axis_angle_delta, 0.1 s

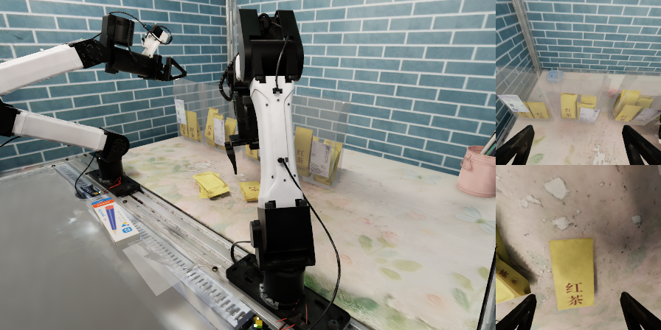R 249 -10 65, 4 -7 -100, 79 -60 8, 86. L 234 301 292, 96 0 -27, 1 -100 4, 92. Camera -292 -502 377, 67 63 -39, 68 -73 0

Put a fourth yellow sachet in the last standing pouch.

right position: -1.4 -1.1 -1.7; rotation: -0.51 0.85 0.11 8.8
left position: 0.0 0.0 0.0; gripper: 9.2
